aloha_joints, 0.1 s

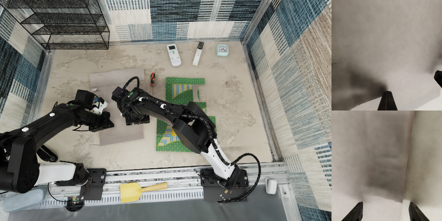R joints 57 131 105 -59 -2 46, 248 79 18, -1 9 -100, 16 -98 -9, 58. L joints -7 84 38 -35 25 -19, 228 203 19, 7 -44 -90, 15 -88 44, 0. Camera -11 -49 807, 37 0 -93, 1 -100 1
[-0.129, 1.461, 0.662, -0.619, 0.443, -0.324, 0.00, 0.989, 2.281, 1.828, -1.038, -0.041, 0.810, 0.62]

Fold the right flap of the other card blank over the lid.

[-0.128, 1.508, 0.616, -0.591, 0.400, -0.328, 0.00, 0.994, 2.292, 1.798, -0.968, -0.075, 0.812, 0.63]
